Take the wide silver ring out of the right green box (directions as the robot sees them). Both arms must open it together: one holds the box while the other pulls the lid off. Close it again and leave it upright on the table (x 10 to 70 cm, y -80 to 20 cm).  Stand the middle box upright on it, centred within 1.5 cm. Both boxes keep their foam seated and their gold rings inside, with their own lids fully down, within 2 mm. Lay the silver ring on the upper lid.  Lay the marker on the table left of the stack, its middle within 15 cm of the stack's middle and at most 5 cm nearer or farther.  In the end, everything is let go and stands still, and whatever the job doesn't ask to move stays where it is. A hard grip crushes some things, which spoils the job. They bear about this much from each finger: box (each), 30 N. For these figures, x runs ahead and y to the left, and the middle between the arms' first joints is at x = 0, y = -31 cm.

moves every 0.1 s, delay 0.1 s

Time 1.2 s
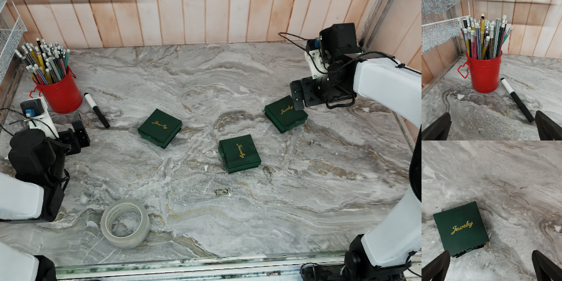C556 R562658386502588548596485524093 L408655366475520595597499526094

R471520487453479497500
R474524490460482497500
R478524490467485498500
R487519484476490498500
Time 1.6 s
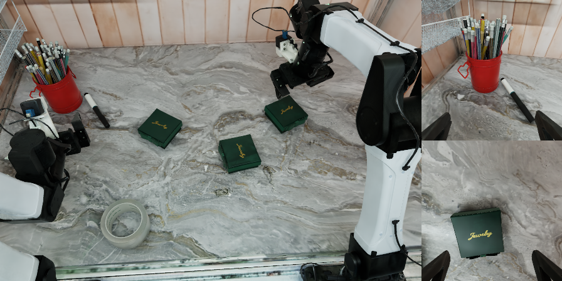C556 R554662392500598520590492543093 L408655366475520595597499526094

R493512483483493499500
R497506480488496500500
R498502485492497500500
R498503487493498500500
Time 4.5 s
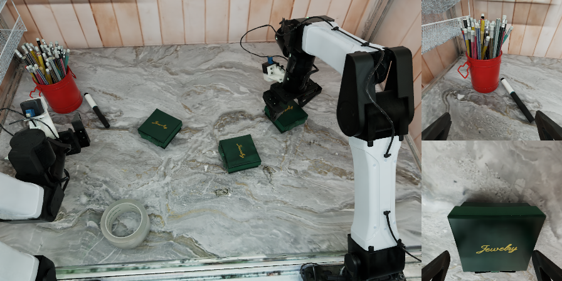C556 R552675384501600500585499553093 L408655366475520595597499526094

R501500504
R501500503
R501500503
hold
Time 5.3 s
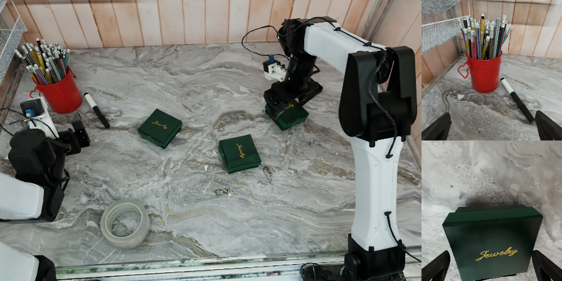C556 R553675385500600503585498553093 L408655366475520595597499526094

R499499498
R499499498
R499499498
R499499498
R499501500
R500502502501500500500
R500508503
R500515503
R501520501 L502501499
R501524500 L503503498499501500500
R500524499498500500495 L513504491498505501500
R501519499497500499495 L523506485497509501500
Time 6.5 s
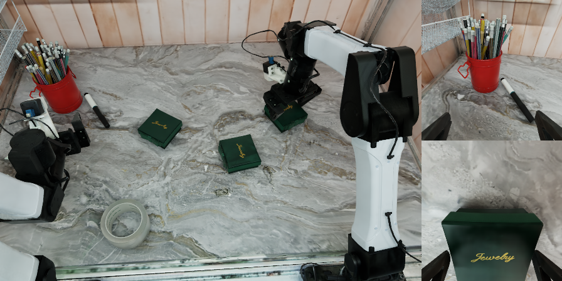C556 R552678386499600505585498553092 L408655366475520595597499525094

R502511500498501498492 L544506474496518502500
R503508500499501498492 L560505467495524503500
R503507499499501498492 L571505461495528503500
R503507499498501498492 L575507458494530504500
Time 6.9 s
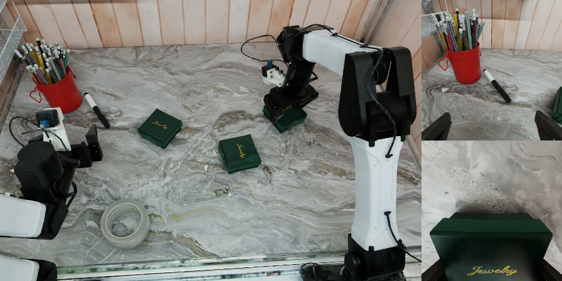C556 R552680386498600504585499553084 L425655357496521598600500504094

R503505499499501498495 L575507458494530504500
R502502501499500498495 L574507459495530505500
R502499500499500498506 L574508459495529505500
R503496499 L573510458494529506500
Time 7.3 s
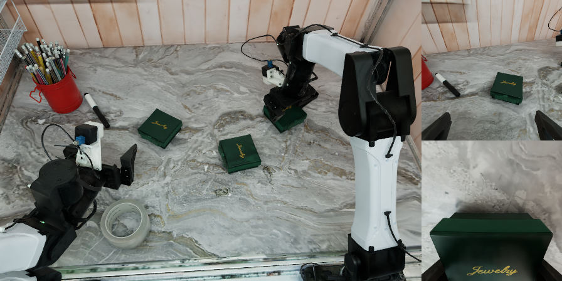C556 R552680386498600504585499553084 L449652347526521594596501473094

R503485497498501498500 L573509456495529506500
R503475495497501498500 L572503458497528505500
R501464494498505498500 L574497460499528503500
R500459491499509498500 L575496461499528502500
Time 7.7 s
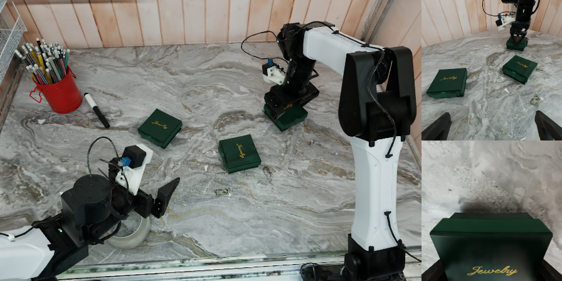C556 R552676386499600503585499553084 L478656332560529575577503437094

R496461477500522499500 L575500461499528501500
R492461466502532499500 L577501459500529500500
R485465449503543499500 L568506463500526499500
R480472442503550499500 L560508468501523498500
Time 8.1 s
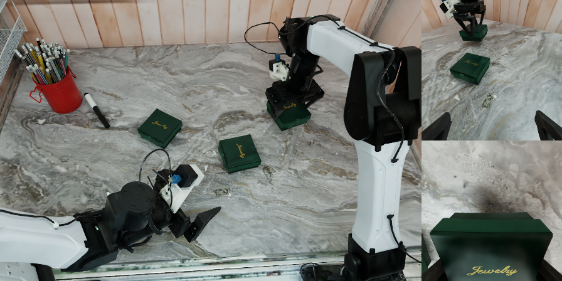C556 R551670378500600501594500535084 L499660321575535556558503419094

R479481439503556499500 L539505480501515497500
R480487441503559498500 L525503487501510497500
R481490443504561498500 L513495494502505496500
R482490443505562498500 L510492497502504496500
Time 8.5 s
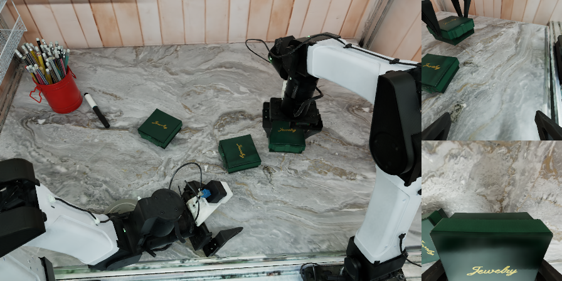C556 R543667356502600498599498487084 L510666316582538543546502411094

R482490443505562498500 L509491498502503497500
R482490443505562498500 L508492498502503497500
R483491446504558499500 L507493499502502497500
R485493448504554499500 L507493499502502498500
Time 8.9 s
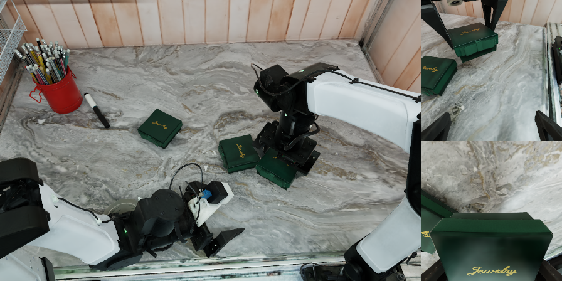C556 R537665336503600498579496438084 L510665315583537542545502411094

R490494462503542499500 L506494499
R493494475503532499500 L504496499
R499495490502521499500 L501499498
R502496496502513498500
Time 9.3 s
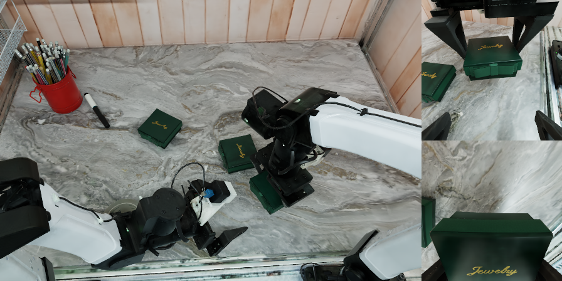C556 R532665324502600498551497414084 L512663315584535542544503410094

R504496499502507498500
R504495499502504498500
R504495499502502498500
R504495499502502498500
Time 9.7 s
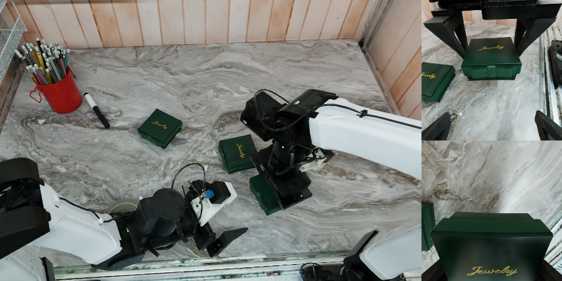C556 R532665324502600498544497410084 L512663315584535542543503410094

R504496499502501498500
R505497500
R505498500
R504499499
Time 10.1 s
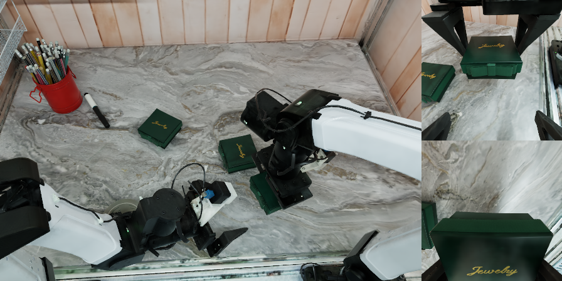C556 R532664324502600500543499410084 L512663315584535542543503410094

R502500500
hold
hold
hold
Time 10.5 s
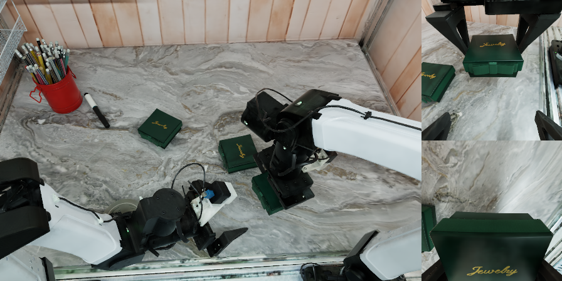C556 R533664324504600500543498410084 L512663315584535542543503410094

hold
L500500501500500499500
L501500502
L506507504
L510515505499501500500
L521516509
L532508513500501500500
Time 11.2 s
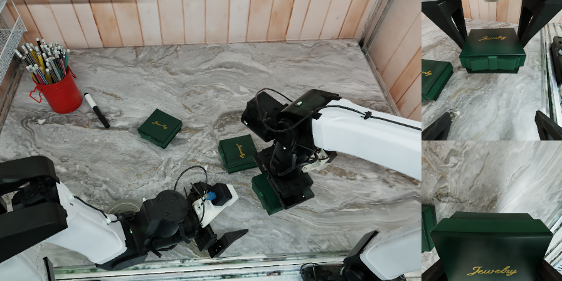C556 R533664324504600500543498410084 L513668315583537541543503410094

L539496516501501497500
L539494516
L527500512
L517506508
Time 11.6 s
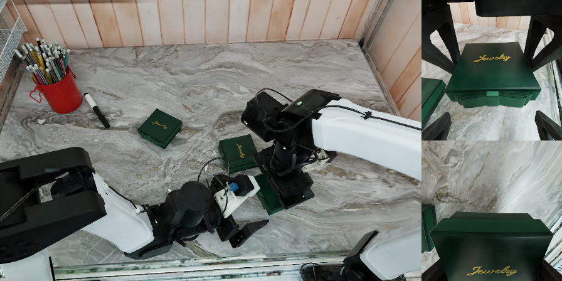C556 R533664324504600500543498410084 L525666321585533541543503410094

L507509504499500503500
L503510502499500503500
L501510501499500503500
L501508501
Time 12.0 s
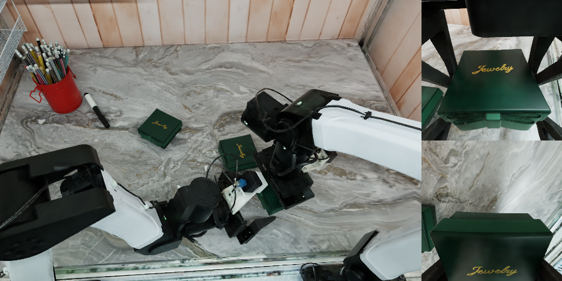C556 R533664324504600500543498410084 L528666322585533541543503410094

L501507501
L501507502
L501506501
L501503501
hold
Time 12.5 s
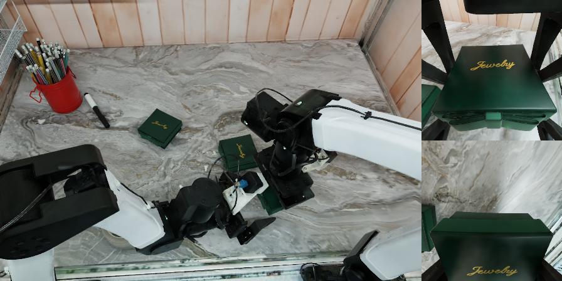C556 R533664324504600500543498410084 L528668322584535541543503410094

hold
hold
hold
L500500501500500500495
L500500501500500499495
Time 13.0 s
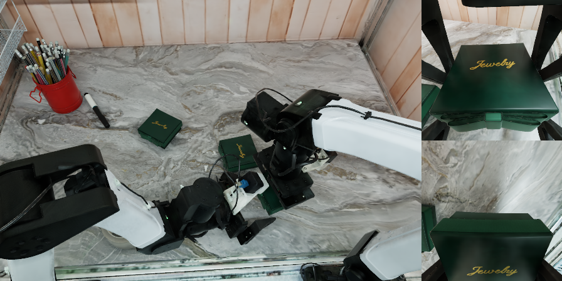C556 R533664324504600500543498410084 L528668322584535541543503410093

L500500501500500499492
L501500500500500500492
L501499500500501499492
L501498500500500499492
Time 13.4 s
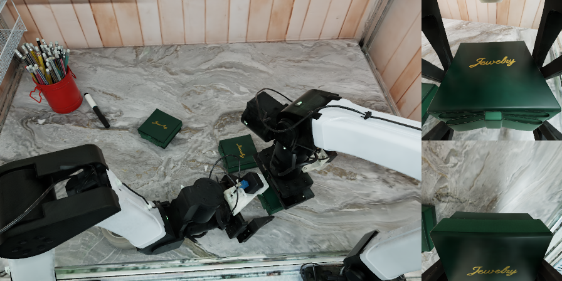C556 R533664324504600500543498410084 L528669322584536541543503410082

L501498500500500499492
L501498499500500499492
R498497501 L500498501500500499495
R497495503501500501500 L500499501500500499495
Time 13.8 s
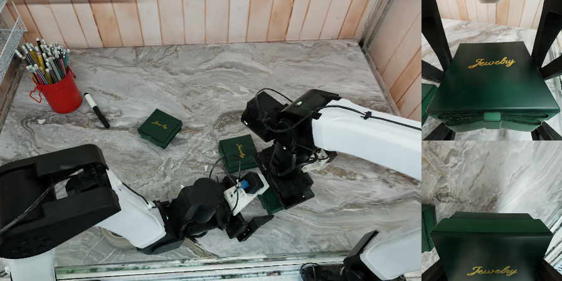C556 R533664324504600500543498410084 L528669322584536541542503409079

R499492501 L501499500500500499506
R500490499500500500500 L501500499
R500483499
R500477499
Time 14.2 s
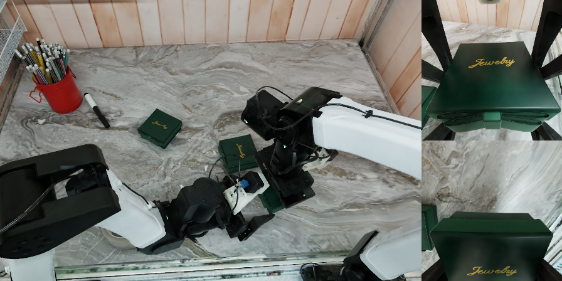C556 R533662324505600500543498410084 L528668322585534541542503409079

R499475499 L499503499
R499477499
R501484497 L500505499499501502500
R506492494 L499509500499500503500
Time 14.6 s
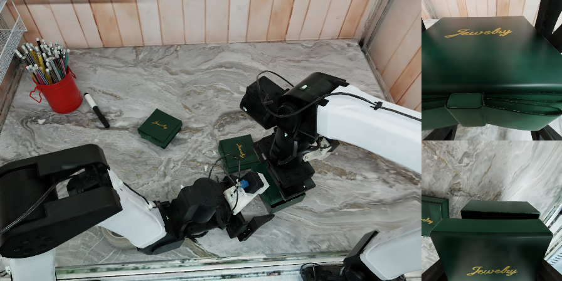C556 R531655326503600502543500410084 L528668322585534540542503409079

R514499493497498498500 L499517500498500505500
R520501495497497498500 L500522500498500506500
R536502503497496499500 L500525501498499507500
R550503509497497499500 L501526501498499507500
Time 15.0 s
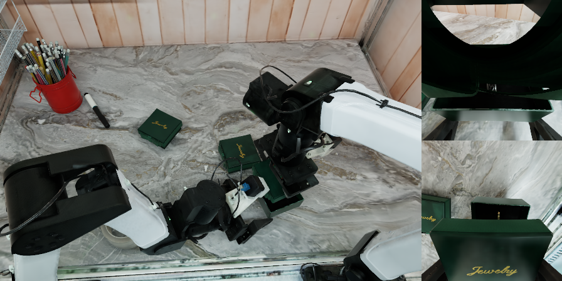C556 R535653327502600502545501411084 L528675321583541539541502409079

R562502516498496499500 L501523501498499507500
R564500520499494499500 L500520502498499506500
R565501520498493499500 L500513502499499504500
R565501519498492499500 L500508502
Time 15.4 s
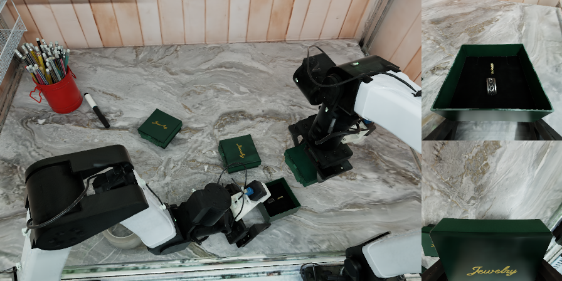C556 R556653336503600502540501408084 L529681322580546538541503409079

R561501519498492500500 L498507501500499502514
R557502519498493500500 L497507501500499502511
R542502514498494500500 L495507500499499503507
R529502510499494501500 L493507500499499504500
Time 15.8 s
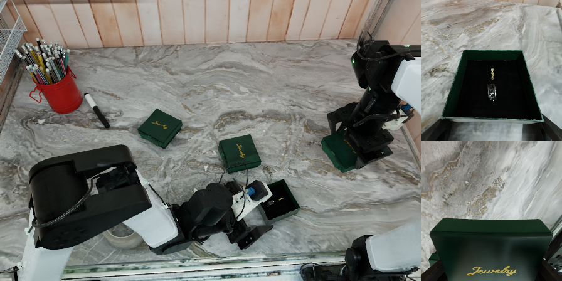C556 R574653343504600501540499408084 L529681322581545538541503409090

R514502504500495501500 L491506498498499505500
R506501501500496501500 L489504497498499507500
R502501500 L485493495497499509500
L483482495496499511500
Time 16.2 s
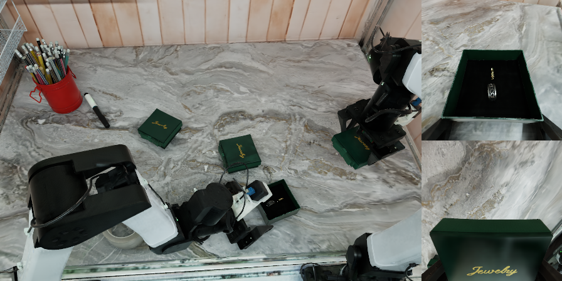C556 R578654345504600500544498410084 L529681322580547537541503409090

L479478494493499517495
L477480493491499524495
L479492493487499535492
L479503493484499544492
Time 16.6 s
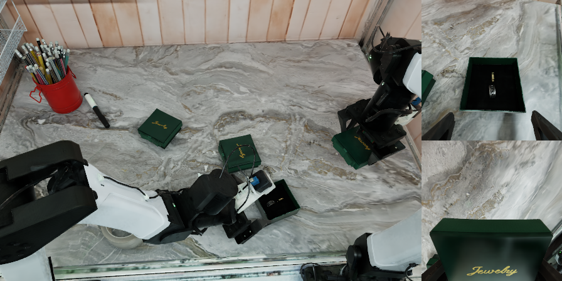C556 R579654345504600500544499410084 L527669321573560534541503409083

L481509493482499548492
L479513492481499551492
L480520492483500547492
L481520491485500541492
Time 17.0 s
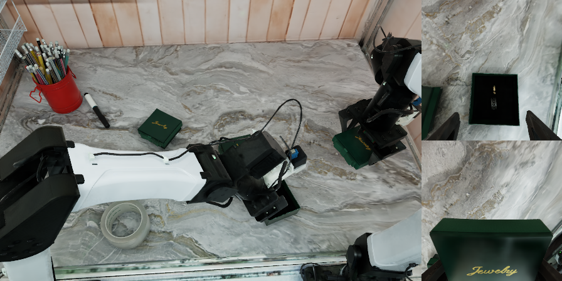C556 R579654345503600500544499410084 L533663325553581526541502409072

L478517490490500530492
L479511490494500521492
L478508490496500514492
L483505492498500510492
